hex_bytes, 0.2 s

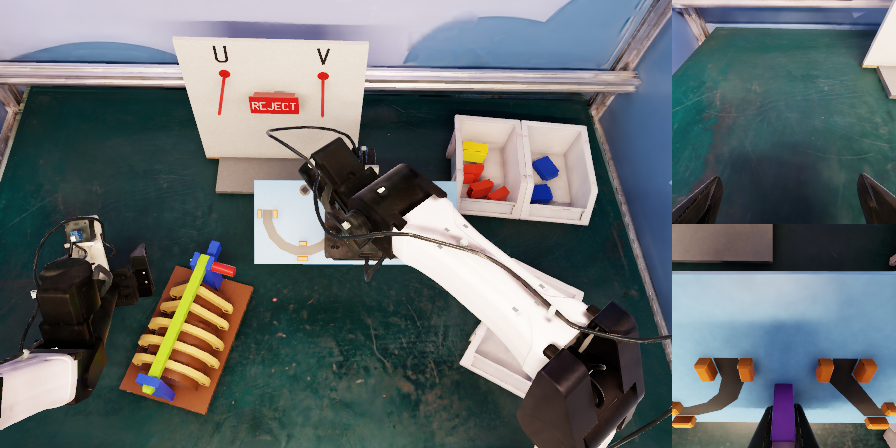R 60 709 361, 2 94 35, 100 -2 0, 12. L -329 794 372, -12 47 88, 99 2 13, 97. Camera 859, 3 88 48, 100 -3 0

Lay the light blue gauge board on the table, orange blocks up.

77C87C9567F26387F9FFF800800800800800800000
